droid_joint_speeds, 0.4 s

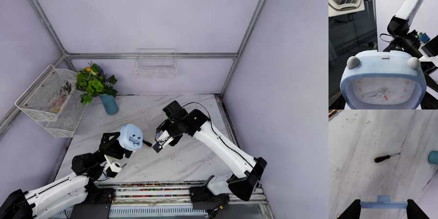R joints 42 80 88 -69 -13 -97, 210 -59 275, 18 48 -86, 57 66 49, 56. L joints -40 49 14 78 30 60, 141 82 378, 19 -80 57, 1 -57 -82, 90. Camera -119 -59 882, 63 -2 -77, -2 -100 0

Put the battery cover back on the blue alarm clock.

[0.31, -0.09, 0.48, -0.10, 0.03, -0.20, 0.44, 0.00, 0.00, 0.00, 0.00, 0.00, 0.00, 0.23]
